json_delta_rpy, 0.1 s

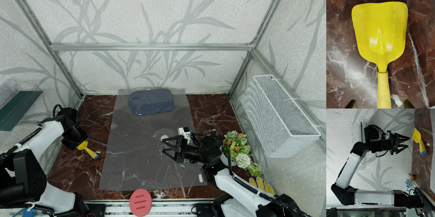R 218 -67 216, 25 97 -1, -2 -1 -100, 94. L 298 382 86, 10 14 -99, 79 -62 0, 47. Camera -51 -59 800, 64 0 -77, 0 -100 0

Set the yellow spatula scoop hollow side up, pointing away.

{"right": {"position": {"x": 1.6, "y": -0.1, "z": 0.6}, "rotation": {"roll": -0.1, "pitch": -0.1, "yaw": -0.4}, "grip": 1.00}, "left": {"position": {"x": -1.4, "y": -2.6, "z": -11.2}, "rotation": {"roll": 0.0, "pitch": 0.0, "yaw": 0.3}, "grip": 0.48}}
